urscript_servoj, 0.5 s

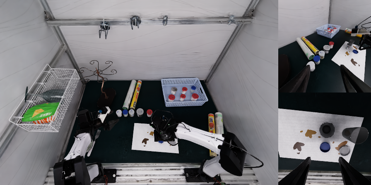R joints 52 91 64 -56 8 52, 199 -82 79, 18 1 -98, 0 -100 -1, 68. L joints 14 70 32 1 64 33, 307 224 168, 55 -79 -27, -82 -58 1, 75. Camera -83 62 905, 62 0 -78, -1 -100 -1
servoj([0.9087, 1.5862, 1.1102, -0.9739, 0.1364, 0.9012]) # right
rq_move(70) # right
servoj([0.2365, 1.2175, 0.5617, 0.0209, 1.1210, 0.5845]) # left
rq_move(50) # left

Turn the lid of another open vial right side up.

servoj([0.9105, 1.6721, 0.9606, -0.7502, 0.1355, 0.9013]) # right
rq_move(67) # right
servoj([0.2367, 1.2175, 0.5617, 0.0175, 1.1210, 0.5846]) # left
rq_move(49) # left
